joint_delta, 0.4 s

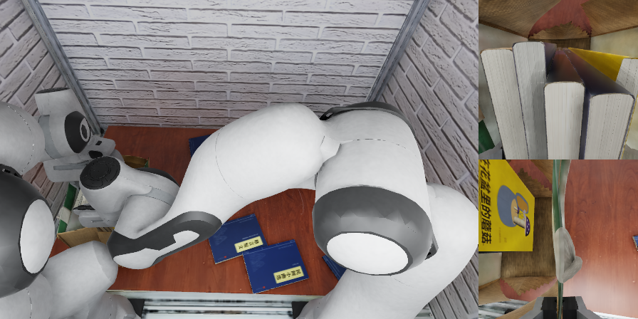R joints 39 10 31 -128 -15 144 121, 194 230 227, 11 12 -99, 10 -99 -11, 4. L joints 35 -25 -24 -156 -10 114 61, 302 362 237, -31 -6 -95, 7 -100 5, 57. Camera -115 -40 891, 63 -1 -78, 1 -100 3

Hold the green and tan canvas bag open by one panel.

R500500500500500500500496 L509539514500501519526459
